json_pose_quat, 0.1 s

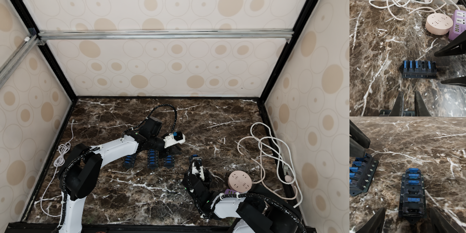R 272 -166 51, 85 3 -52, 3 -100 -1, 64. L 351 -96 99, 0 -81 -59, -100 -1 1, 15. Camera -100 -74 929, 62 -1 -79, -2 -100 -1
{"right": {"position": [0.272, -0.166, 0.051], "rotation": [0.010, -0.872, -0.011, -0.490], "gripper": 0.064}, "left": {"position": [0.351, -0.096, 0.099], "rotation": [0.324, 0.636, -0.624, 0.318], "gripper": 0.015}}

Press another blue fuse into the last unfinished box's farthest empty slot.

{"right": {"position": [0.249, -0.174, 0.057], "rotation": [-0.037, -0.893, -0.077, -0.442], "gripper": 0.065}, "left": {"position": [0.345, -0.090, 0.107], "rotation": [0.363, 0.659, -0.588, 0.297], "gripper": 0.016}}
